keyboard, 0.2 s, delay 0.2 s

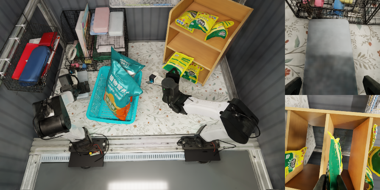R 155 722 519, 25 13 96, -3 -99 14, 13. L -405 885 532, -10 72 69, 99 -1 16, 89. Camera 936, -2 89 46, 100 2 0

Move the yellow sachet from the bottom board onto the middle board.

R> x13
